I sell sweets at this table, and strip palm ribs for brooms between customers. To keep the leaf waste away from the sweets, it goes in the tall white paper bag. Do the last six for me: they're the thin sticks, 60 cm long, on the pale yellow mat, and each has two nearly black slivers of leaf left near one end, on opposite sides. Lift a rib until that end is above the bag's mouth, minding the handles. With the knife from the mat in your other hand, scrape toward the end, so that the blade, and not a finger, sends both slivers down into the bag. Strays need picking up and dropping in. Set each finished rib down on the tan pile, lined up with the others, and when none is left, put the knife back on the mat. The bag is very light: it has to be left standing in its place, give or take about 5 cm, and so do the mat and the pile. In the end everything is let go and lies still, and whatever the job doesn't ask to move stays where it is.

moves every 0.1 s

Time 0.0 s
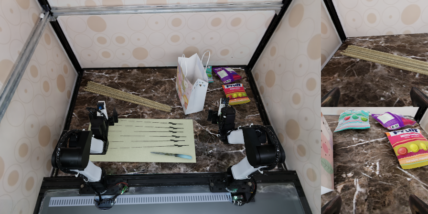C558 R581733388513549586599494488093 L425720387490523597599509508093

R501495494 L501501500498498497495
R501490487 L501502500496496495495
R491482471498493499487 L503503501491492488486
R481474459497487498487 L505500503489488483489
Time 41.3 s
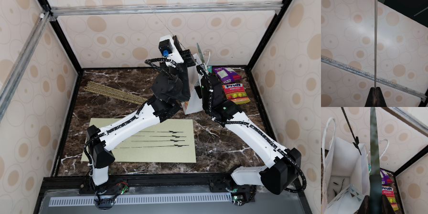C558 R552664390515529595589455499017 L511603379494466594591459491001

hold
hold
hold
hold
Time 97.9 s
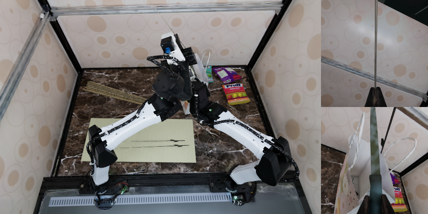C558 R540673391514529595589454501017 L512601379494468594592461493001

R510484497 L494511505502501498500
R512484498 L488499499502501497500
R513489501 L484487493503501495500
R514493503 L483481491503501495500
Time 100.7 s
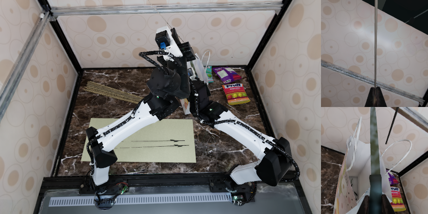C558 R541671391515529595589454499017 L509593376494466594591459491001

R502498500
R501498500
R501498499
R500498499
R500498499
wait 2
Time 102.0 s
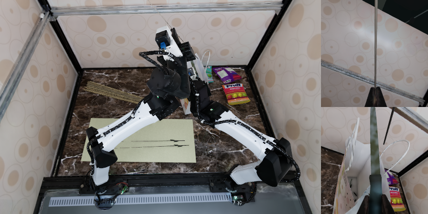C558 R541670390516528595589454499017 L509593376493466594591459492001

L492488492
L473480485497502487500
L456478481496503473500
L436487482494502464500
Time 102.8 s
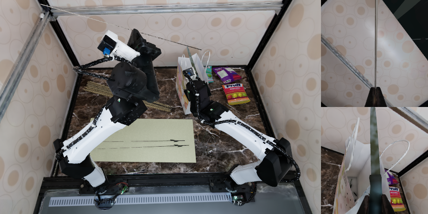C558 R541670390516528595589454499017 L478588367479480596564423498001

L434551503487486490500
R503499500 L441563504487488493500
R507497500 L442570504487489493500
R516491499 L450581506486493490500
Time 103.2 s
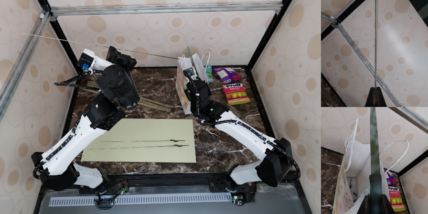C558 R542670391516528595589454499017 L461603368467492594559420514001

R524487499 L458587510485496486500
R528485498 L473595518481501483500
R528485498498496499490 L483601524478504482500
R525487498497495499490 L488601530473506480500
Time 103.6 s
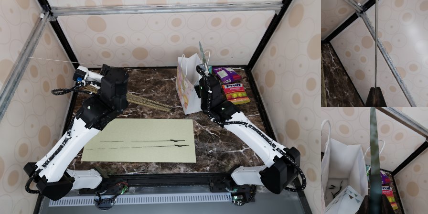C558 R554663390520526594589456494017 L448631375464515592546417532001

R523488499497494498490 L489599533471507479500
R515490499497494498490 L488592538469507478500
R509493500497494498490 L491592542467508479500
R500498501498494499490 L493591545466509480500
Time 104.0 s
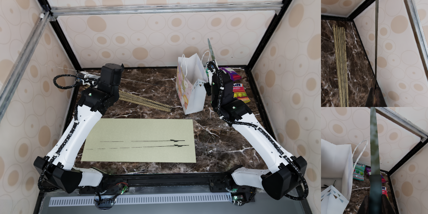C558 R561659390519527594589455495017 L441660389471549582533425557001

R496501501498495499490 L495586545466510481500
R494502501498495499490 L497576545469511480500
R495502501498496499490 L498568546471512480500
R495501501499496499490 L499567545474515481500
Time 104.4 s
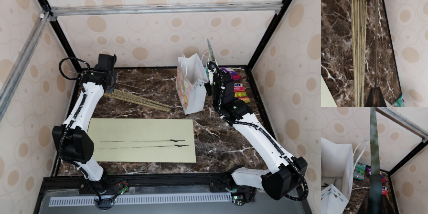C558 R561660390518528594589455496017 L437687406489579560525443579001

R496501501499496499490 L501568545475516482500
R497500501 L501571541478517483500
R498500501 L501572538481517483500
L499570530485515485500
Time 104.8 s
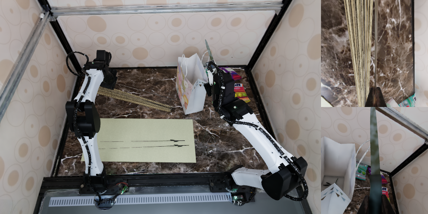C558 R560660390515529595589454500017 L436712423510591540528458586001

L497566525488512486500
L497558516492509489500
L497551511495506492500
L498541504497504495500
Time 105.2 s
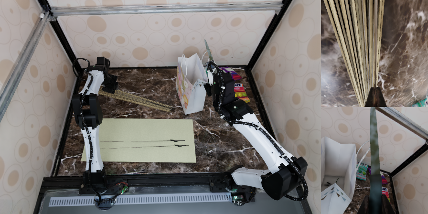C558 R560660390515529595589454500017 L435733428523593529532464588001

L497535503499502497500
L497529498
L495527494497499499500
L494519494497499499500
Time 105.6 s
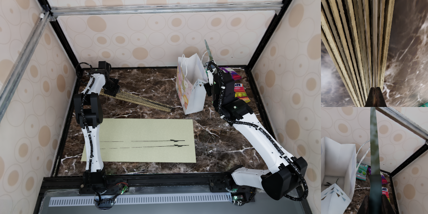C558 R560660390515529595589454500017 L436740429525592529533464587001

L494512496
L494509496
L494509494497498499500
L494510494497498500500
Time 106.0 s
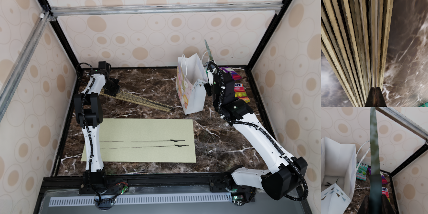C558 R560660390515529595589454500017 L436740429526592530533463587001

L494510494497498500500
L494508494497498500500
L496505496
L498503498
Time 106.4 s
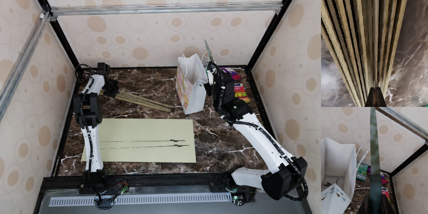C558 R560660390515529595589454500017 L434742428525592528532464588001

L500502498
L501502498
L501501498
hold
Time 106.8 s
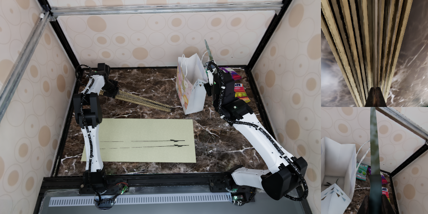C558 R560660390515529595589454500017 L434743428525593528532465588001

hold
hold
L500499501500500500514
L500499501500500500509
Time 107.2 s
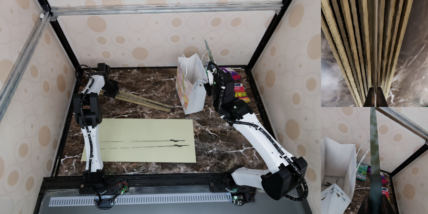C558 R560660390515529595589454500017 L434743428525593528532465588007

L500499500500500500506
hold
hold
hold
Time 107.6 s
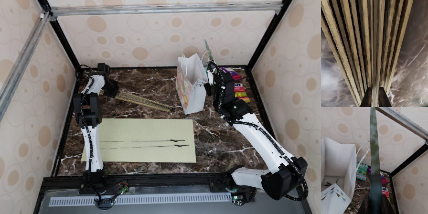C558 R560660390515529595589454500017 L434743428525593528532465588009

hold
L500490499
L500481498
L502465482497498500500
L504450467496496501500
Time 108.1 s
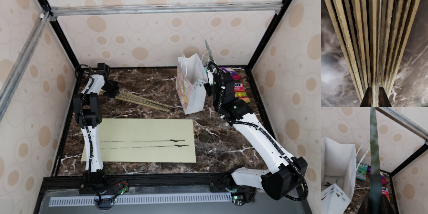C558 R560660390515529595589454500017 L434742425525594524531469590009

L507447441492492502505
L508448423490490503505
L511462413489489504505
L512478411488488504500
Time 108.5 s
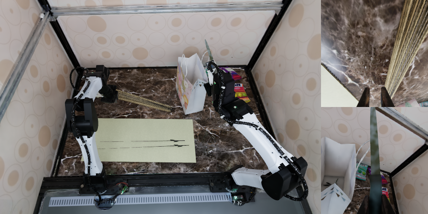C558 R560660390515529595589454500017 L437729402521596515524480595015

L510491410488487504505
L509496411489486504500
L509501414490486504500
L509504418492486504500
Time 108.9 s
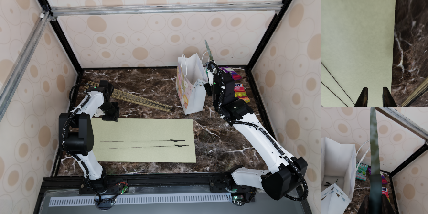C558 R560660390515529595589454500017 L440729375518598504514493599019

L507513428493487503500
L505520438494488503500
L502526459497491502500
L501530475499493502500
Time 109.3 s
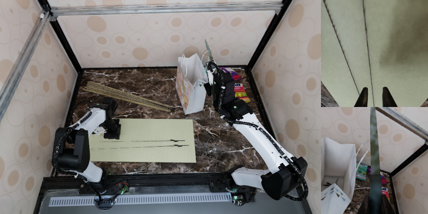C558 R560660390515529595589454500017 L442737351515599496504504600019

L500524491502496501500
L500518499503498501500
L501509503503499501500
L500505501
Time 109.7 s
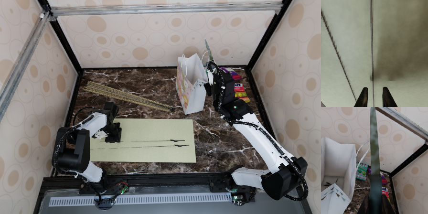C558 R560660390515529595589454500017 L443742351515599499501501600019

L500504497
L499503495
L499503494
L499503493
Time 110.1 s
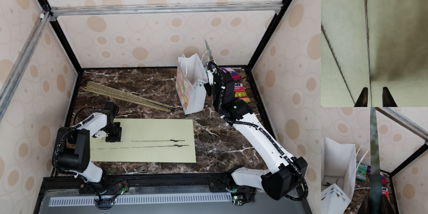C558 R560660390515529595589454500017 L443742351514599500501500600019

L499503494
L499502495
L499501497
hold
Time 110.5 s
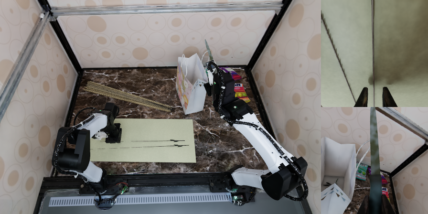C558 R560660390515529595589454500017 L443743350514599499501501600019

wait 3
L500502499
L500505499
L500508499
L500509501
L501510503
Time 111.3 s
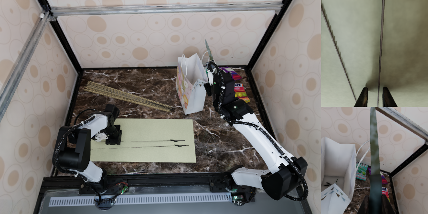C558 R560660390515529595589454500017 L442745349513599497501503600019

L501509505
L500500500500500500500
hold
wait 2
L500501500500500500489
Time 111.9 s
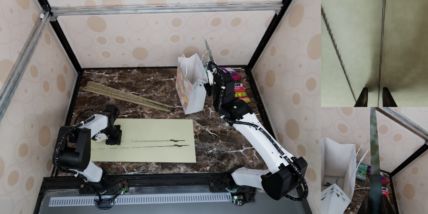C558 R560660390515529595589454500017 L442745349513599497501503600017

L500502500500500500489
L500502500500500500486
L500501500500500500492
hold
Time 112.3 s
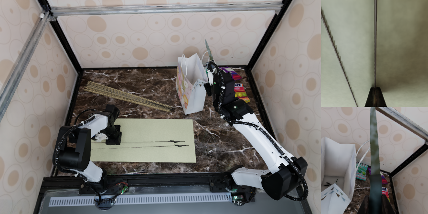C558 R560660390515529595589454500017 L442745349513599497501503600001

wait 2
L500496500
L500491500
L500478501
L500465503
L501448510
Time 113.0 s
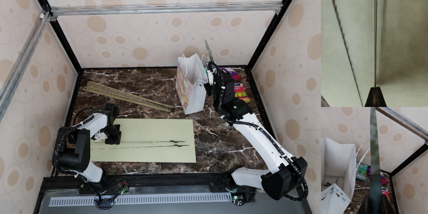C558 R560660390515529595589454500017 L442743348513599494501506600000

L500440512
L499441510
L498446506
L498463501
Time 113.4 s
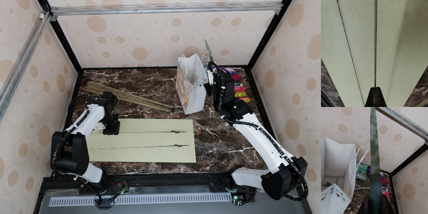C558 R560660390515529595589454500017 L443725354513599498501502600000

L498478497
L497490494
L497493497
L498493501
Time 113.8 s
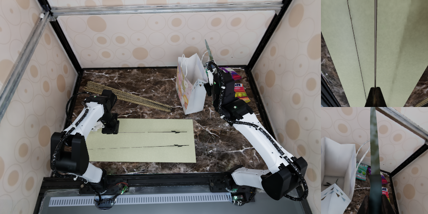C558 R560660390515529595589454500017 L443723352513599495501505600001

L499493503
L499494504
L499496503
L500497502
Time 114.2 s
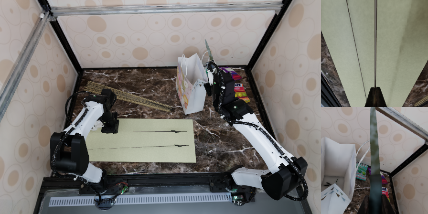C558 R560660390515529595589454500017 L443722353513599495501505600000

L500498501
L500498501
hold
hold
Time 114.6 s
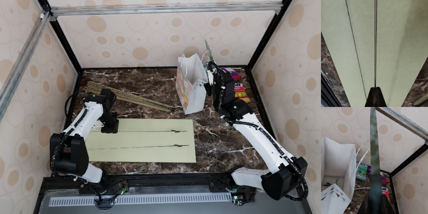C558 R560660390515529595589454500017 L443721353513599496502504600000

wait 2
L495494502506497504500
L490487503511493509500
L487471500523492513500
L486460496531490515500
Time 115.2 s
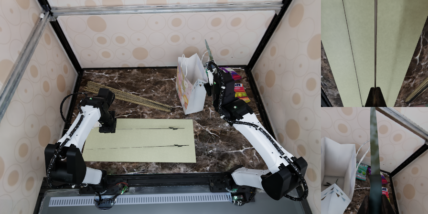C558 R560660390515529595589454500017 L440714353506599512498488599000

L489452492538492516500
L488447494542493516500
L487444499543494518500
L486440504544494519500
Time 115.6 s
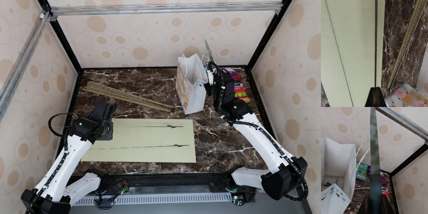C558 R560660390515529595589454500017 L439694347493584553504447584000

L488433508545494520500
L490426510546495520500
L497418511545497518500
L504410512543498516500
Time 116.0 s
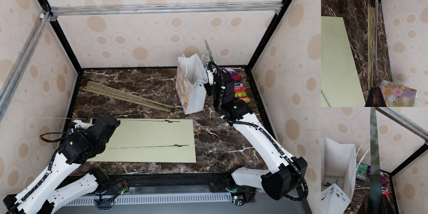C558 R560660390515529595589454500017 L439674346485553584521419555001

L513403512540498515500
L518402510537498514500
L526403511532497514500
L533404512527497513500
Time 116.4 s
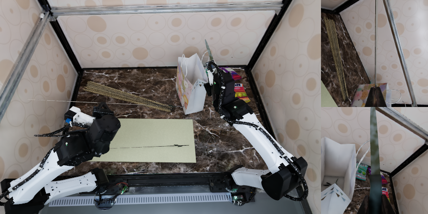C558 R560660390515529595589454500017 L445650348486523596534410527000

L538405514523497512500
L540408515519497511500
L541414518516497512500
L542418519515498512500
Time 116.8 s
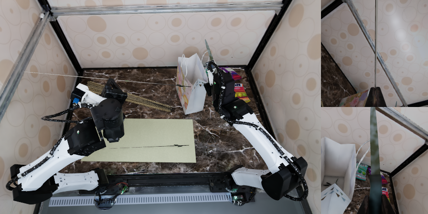C558 R560660390515529595589454500017 L459621354483500599548413508000

L546428522514499515500
L548435524514500517500
L551445526514500520500
L552450526515501520500
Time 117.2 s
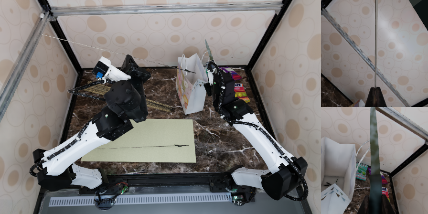C558 R560660390515529595589454500017 L476605363483488598565424502001

L555462526514501521500
L557471526514501522500
R497501500 L556482524513501521500
R495503500 L554488522512502520500
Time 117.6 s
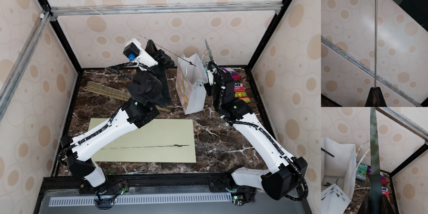C558 R560660390515528595589454500017 L494601373486477596581441498001

R489506500 L548493517511502517500
R484509501 L542495514510503514500
R478512502 L534497510509503510500
R478516503 L530498509508503508500
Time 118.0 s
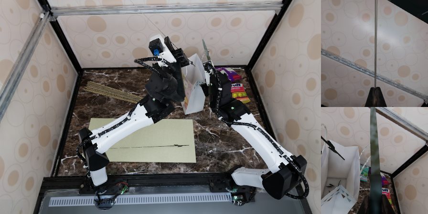C558 R556660389514527595589455499017 L506603378490472595590456496001

R482518504 L523498506507503505500
R487517503 L519498504507503503500
R492514502 L514497502506503500500
R495514502 L510495501506503499500
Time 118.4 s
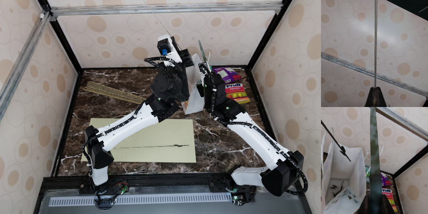C558 R553660390515526595590456499017 L509604380492470595592460496001

R496514502 L508494500505504498500
R496515502497501499490 L508494499505504498500
R495515502497500498490 L508495500505504498500
R495515502497500498490 L508495500505504498500
